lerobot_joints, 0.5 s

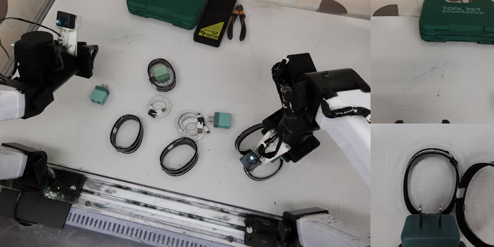R joints 20 73 53 -71 0 -116, 174 -234 102, 0 0 -100, 69 72 0, 37. L joints -5 66 19 22 0 0, 339 274 120, 90 -8 -42, -8 -100 1, 27. Camera -85 -81 698, 42 10 -90, 22 -98 0
{"right_j1.pos": 20.1, "right_j2.pos": 73.0, "right_j3.pos": 52.9, "right_j4.pos": -70.9, "right_j5.pos": 0.2, "right_j6.pos": -115.7, "right_grip.pos": 40, "left_j1.pos": -4.6, "left_j2.pos": 66.4, "left_j3.pos": 18.5, "left_j4.pos": 21.9, "left_j5.pos": 0.0, "left_j6.pos": 0.2, "left_grip.pos": 29}

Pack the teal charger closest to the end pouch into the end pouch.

{"right_j1.pos": 23.1, "right_j2.pos": 75.4, "right_j3.pos": 43.1, "right_j4.pos": -59.1, "right_j5.pos": 0.5, "right_j6.pos": -109.4, "right_grip.pos": 29, "left_j1.pos": -4.6, "left_j2.pos": 66.4, "left_j3.pos": 18.5, "left_j4.pos": 21.9, "left_j5.pos": 0.0, "left_j6.pos": 0.2, "left_grip.pos": 30}
